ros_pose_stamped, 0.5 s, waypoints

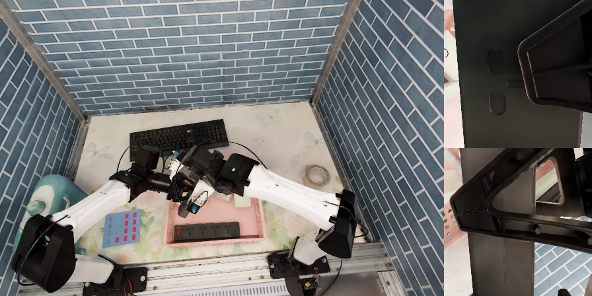R 251 -18 237, 56 24 -79, 35 80 49, 53. L 215 16 185, -18 -93 -33, -72 -11 69, 57. Camera -119 -46 904, 57 -4 -82, -9 -100 -1
right_pose: {position: {x: 0.2512, y: -0.0176, z: 0.2368}, orientation: {x: 0.245, y: 0.914, z: 0.198, w: 0.256}}
right_gripper: {position: 0.0526}
left_pose: {position: {x: 0.2152, y: 0.0158, z: 0.1848}, orientation: {x: 0.728, y: -0.370, z: 0.159, w: 0.555}}
left_gripper: {position: 0.0566}

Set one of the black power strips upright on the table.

right_pose: {position: {x: 0.2120, y: -0.0424, z: 0.2748}, orientation: {x: 0.261, y: 0.914, z: 0.191, w: 0.243}}
right_gripper: {position: 0.0541}
left_pose: {position: {x: 0.2358, y: 0.0313, z: 0.1964}, orientation: {x: 0.730, y: -0.396, z: 0.199, w: 0.520}}
left_gripper: {position: 0.0160}
